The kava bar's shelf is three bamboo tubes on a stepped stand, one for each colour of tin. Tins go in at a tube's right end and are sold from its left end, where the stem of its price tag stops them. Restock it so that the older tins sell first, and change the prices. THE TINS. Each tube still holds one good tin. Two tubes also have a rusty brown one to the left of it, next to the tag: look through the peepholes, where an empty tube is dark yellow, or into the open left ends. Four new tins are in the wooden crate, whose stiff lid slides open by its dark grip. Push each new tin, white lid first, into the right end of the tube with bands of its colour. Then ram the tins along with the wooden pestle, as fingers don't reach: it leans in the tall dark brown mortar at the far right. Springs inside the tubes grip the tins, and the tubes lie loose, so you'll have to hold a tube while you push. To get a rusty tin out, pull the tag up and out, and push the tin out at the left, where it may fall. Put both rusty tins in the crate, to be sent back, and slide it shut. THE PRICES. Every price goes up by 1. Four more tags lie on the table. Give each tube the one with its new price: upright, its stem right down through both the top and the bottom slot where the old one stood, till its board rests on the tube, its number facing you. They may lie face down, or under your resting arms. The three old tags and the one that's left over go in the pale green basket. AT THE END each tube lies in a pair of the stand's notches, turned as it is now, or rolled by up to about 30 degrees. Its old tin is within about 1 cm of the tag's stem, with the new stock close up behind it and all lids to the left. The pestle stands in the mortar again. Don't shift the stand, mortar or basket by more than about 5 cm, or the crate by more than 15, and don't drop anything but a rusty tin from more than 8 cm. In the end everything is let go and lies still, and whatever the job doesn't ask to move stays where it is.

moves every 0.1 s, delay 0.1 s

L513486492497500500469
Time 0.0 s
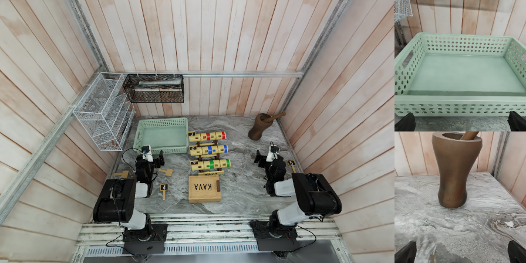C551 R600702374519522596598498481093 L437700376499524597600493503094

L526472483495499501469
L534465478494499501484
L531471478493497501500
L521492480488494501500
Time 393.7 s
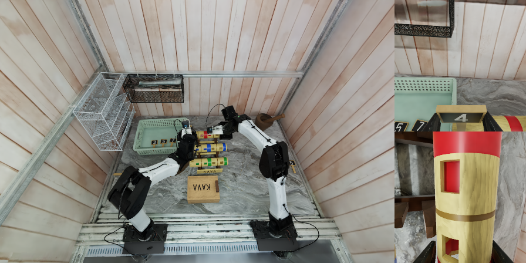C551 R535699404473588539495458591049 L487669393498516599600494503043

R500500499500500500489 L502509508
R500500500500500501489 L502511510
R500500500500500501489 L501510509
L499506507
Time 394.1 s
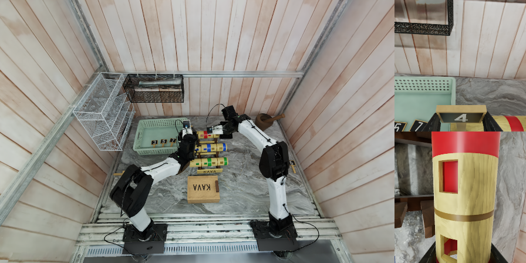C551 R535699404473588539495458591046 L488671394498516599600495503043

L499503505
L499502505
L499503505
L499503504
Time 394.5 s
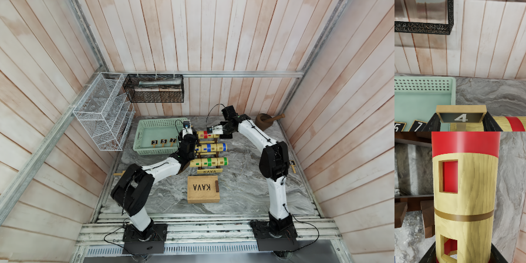C551 R535699404473588539495458591046 L488671395498516599600494503043

L499504503
L500502502
hold
hold
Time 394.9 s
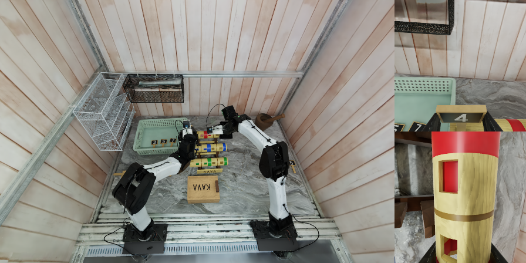C551 R535699404473588539495458591046 L488671396498515599600494503043

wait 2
L498503500499499501490
L498505500
L498508501498499502490
L498511502498499502490
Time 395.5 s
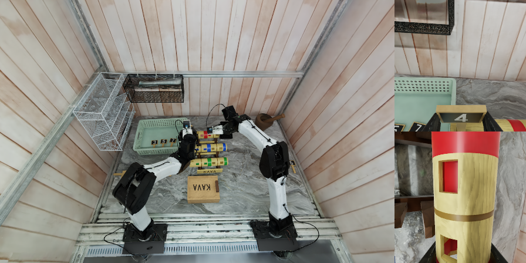C551 R535699404472588539495458591046 L488672396497515599600494503043

L499513503498499502490
L499513503498499502490
L500513503497499502490
L500515503497499503490
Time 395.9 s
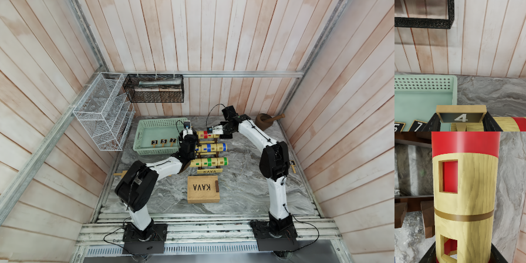C551 R535699404472588539495458590046 L488675397497516599600496504043

L501518504496500503490
L501522504495500504490
L501526504494500504490
L501530504493500505490
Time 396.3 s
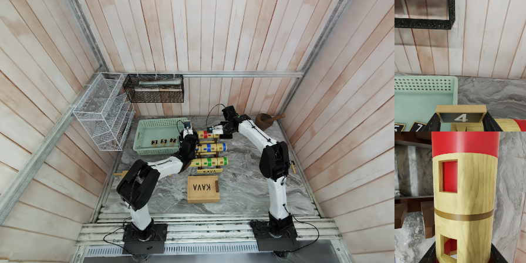C551 R535699405472588539496458591046 L488675398495515599600496505043

L501530503492500505490
L500533502491501505490
R499500498 L500536502490501505490
R499500498 L500539502490501506490
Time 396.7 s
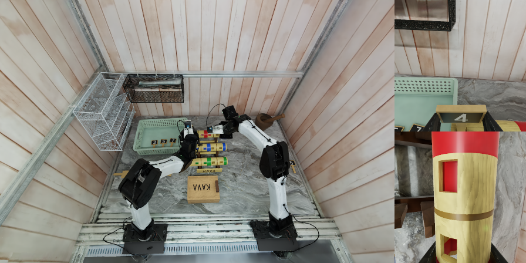C551 R536699405472587540497458591046 L488675399495514599600496506043

R499500498 L500541503489501506490
R499500497 L500544503488501507490
R499501497499497498490 L500545502487501507490
R498501496499497499490 L500545501487501507490
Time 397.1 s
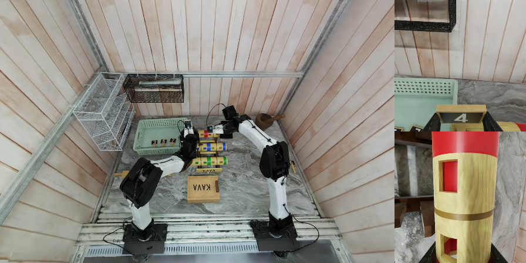C551 R536699406472587541498457590046 L488675400494513599600496507043

R499501496499497499490 L500545500487502507490
R499501496499497499490 L500545500487502507490
R499501496499498499490 L500545499487502507490
R499501496 L500545499487502507490
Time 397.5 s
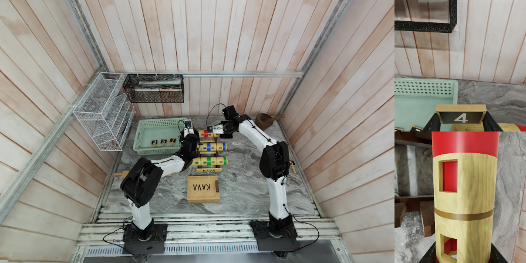C551 R536699406472587541498457590046 L488675400493512599600496508043

R499501496 L500545499487502507490
R499501496 L500545499487502507490
R499501496 L500545499486502507490
R499501496 L500545499486502507490
R499501497 L500545499487503507490
R498500498 L500544499487503507490
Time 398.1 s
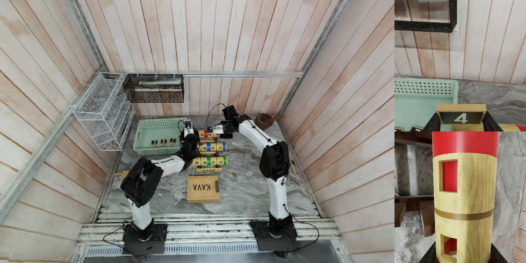C551 R536699406472587541497457590046 L488675400493512599600496508043

R499500498 L500544499487503507490
R499500498 L500544499487503507490
R499500498 L500544499487502507490
R499500498 L500544499487503507490
R499500498 L500544499487503507490
R499500498 L500544499487503507490
R499500498 L500544499487502507490
R499500498 L500544499487502507490
R499500498 L500500500500500500490
R499501498
R499501498
R499501498 L500502500
R499501498 L501498501
R499501498 L500494502501500499490
R499501498 L501489500502501498490
R499501498 L502485499503501498490
R499501498 L502485499503501498490
R499501498 L502485499503501498490
R500501498 L502485499503501498490
R499501498 L502485499503500498490
R500501498 L502485499503500498490
R500501498 L502485499503501497490
L502486499503501497490
L502486499503501497490
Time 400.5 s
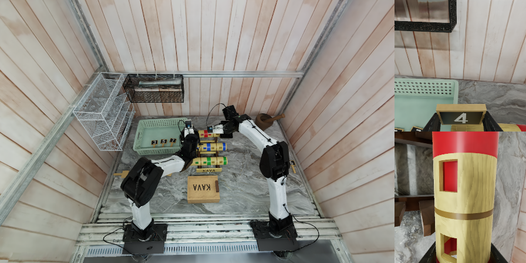C551 R536699406472587541496456590046 L488675400493513599600497508043

R500501498 L501486499503500497490
L501487499503500497490
L501490499502500498490
L500499498
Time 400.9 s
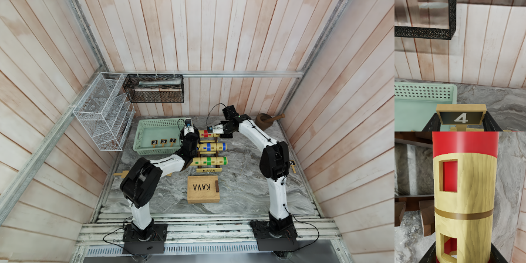C551 R536699406472587541496456590046 L489671401493509599600494507043

L499511498
L499515499496500502490
L499515499496500502490
L499517494497501503490
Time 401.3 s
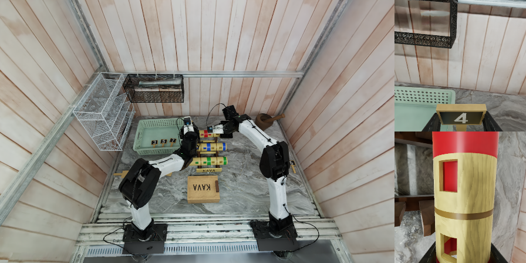C551 R536699406472587541496456590046 L489668401493507600599491507043

L499519490497502504490
L499517489498502504490
L500506490500502503490
L502501491501502503490
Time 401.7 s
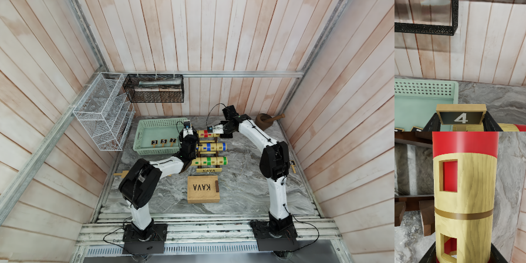C551 R536699406472587541496456590046 L487674398494510599600494507043

L503504491501502503490
L502505492501502503490
L502505493500502503490
L501505495499502503490
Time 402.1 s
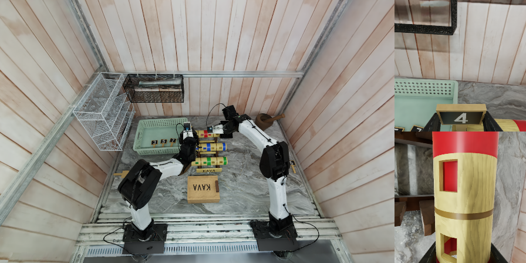C551 R536699405472587541496456590046 L488674396495509599600495506043

L501504496499501503490
L502503497499501503490
L502503497499501503490
L501503497499501503490
L501503497499501503490
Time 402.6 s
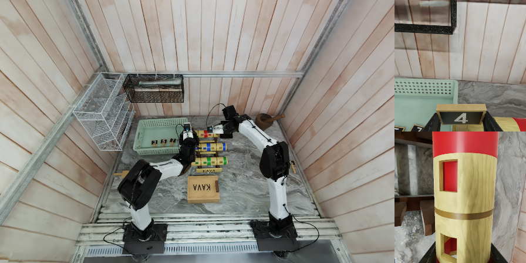C551 R536699405472587541496457590046 L488675396495509599600495505043

L501503498
L501502499
hold
hold
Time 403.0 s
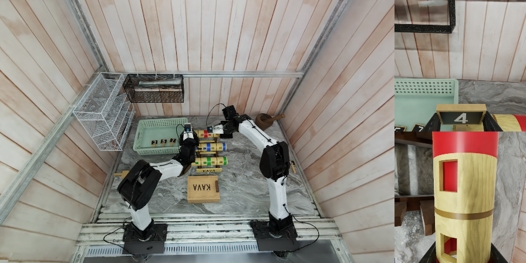C551 R536699405472587541496457590046 L488675395495510599600497505043

L499501502
L497500505
L497500505
L498500504
L499500504
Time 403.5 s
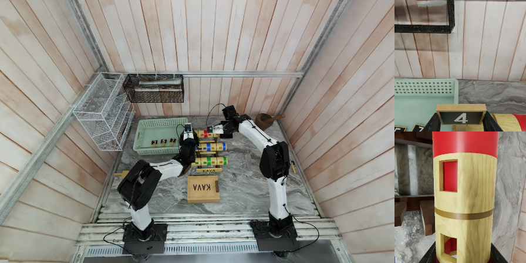C551 R536699405472587541496457590046 L488675395496510599600498504043

L499500504
L499500504
L499500504
L499500504
L499500504
L499500503
L499500503
L499500503
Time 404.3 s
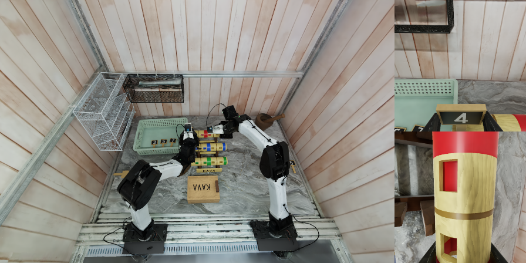C551 R536699405472587541497457590046 L488675396497510599600498504043

L499500502
L499501501
L500502500
L500502499
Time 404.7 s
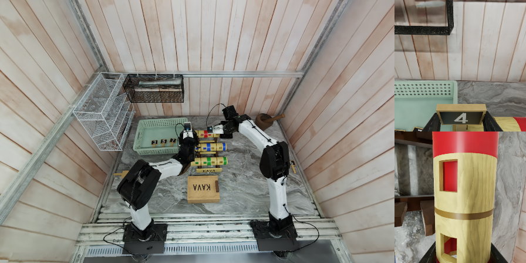C551 R536699405472587541497457590046 L488674397497509600600498503043

L500502499
L500502499
L500502499
L500502499
L500503500
L500503501
L500503501
L500503501
L500503501
L500503501
L500503501
L500503501
L500503501
L500503501
L500503500
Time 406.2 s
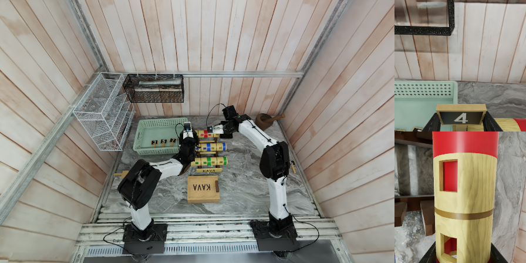C551 R536699405472587541497457590046 L488674397496509600600497504043

L500503500
L500503500
L500503500
L500503500
L500501501
L500499502
L500503503
L500506504498500501490
L500510504497500501490
L500514504496500502490
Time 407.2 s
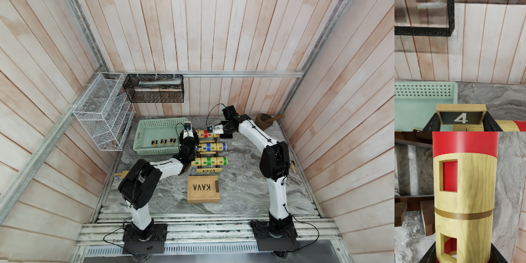C551 R536699405472587541497457590046 L488674397496509600600497504043

L500519505495500503490
L500523505493500504490
L501522503493500504490
L501521503493501505490
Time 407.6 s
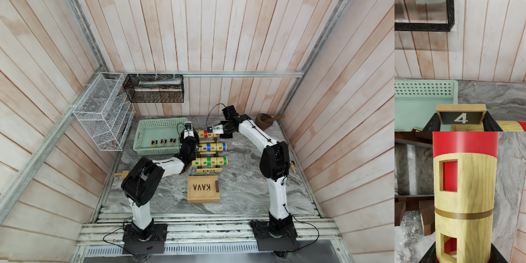C551 R536698405472587541495456590046 L488679400495512599600500505043

L501517503495501504490
L501509502497501502490
R502501500499503500490
R502501500 L501502501
